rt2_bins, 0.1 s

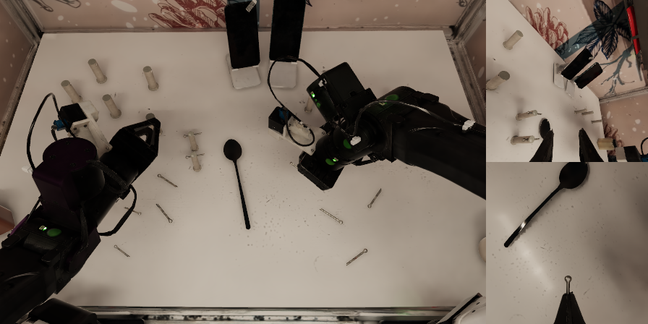R 289 -79 108, 14 32 -94, 84 -53 -6, 2. L 324 193 191, 90 -32 -30, 7 -59 81, 25. Camera 9 30 700, 44 1 -90, 1 -100 -1

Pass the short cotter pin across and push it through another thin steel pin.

0 130 135 132 129 114 157 255 125 122 127 128 128 123 185
